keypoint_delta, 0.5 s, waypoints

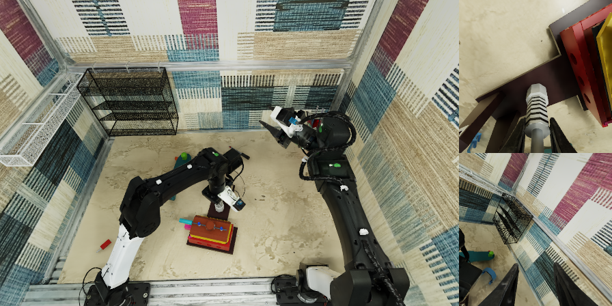R 101 435 488, -76 -4 65, 56 -56 61, 43. L -53 793 420, 0 100 -1, -64 0 -77, 27. Camera 881, -1 77 63, 100 2 0

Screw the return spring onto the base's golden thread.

R500500500502497503498502497 L501499500493500514504499489
